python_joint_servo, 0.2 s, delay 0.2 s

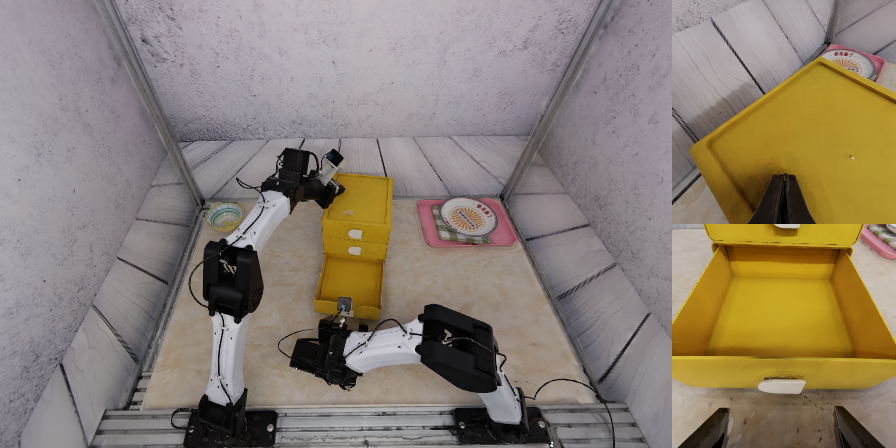R joints 76 121 74 -35 59 78, 238 38 54, 85 -14 -51, -15 -99 2, 69. L joints -17 127 119 -28 33 22, 558 47 236, 52 -71 -48, -81 -58 -1, 0. Camera -143 59 872, 66 0 -75, -1 -100 -1
right.servo_j([1.326, 2.108, 1.298, -0.608, 1.030, 1.366])
right.gripper.move(0.069)
left.servo_j([-0.293, 2.215, 2.075, -0.482, 0.568, 0.378])
left.gripper.move(0.000)

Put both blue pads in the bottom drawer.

right.servo_j([1.345, 1.848, 1.245, -0.723, 0.580, 1.120])
right.gripper.move(0.087)
left.servo_j([-0.294, 2.231, 2.078, -0.498, 0.567, 0.379])
